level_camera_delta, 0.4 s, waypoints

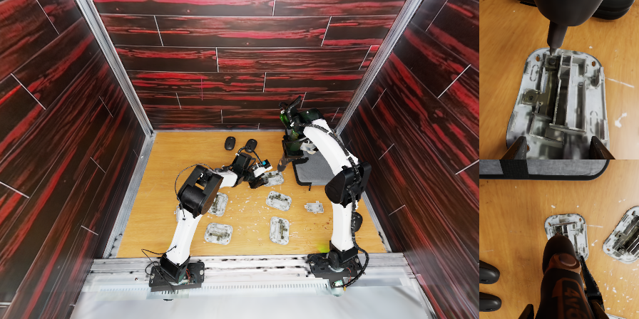R 219 673 522, -4 99 10, 6 10 -99, 43. L 135 845 513, 77 59 24, 31 -3 -95, 45. Camera 862, 1 80 60, 100 -1 0

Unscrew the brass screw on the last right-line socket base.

R498503499500499499457 L489527490492498507501
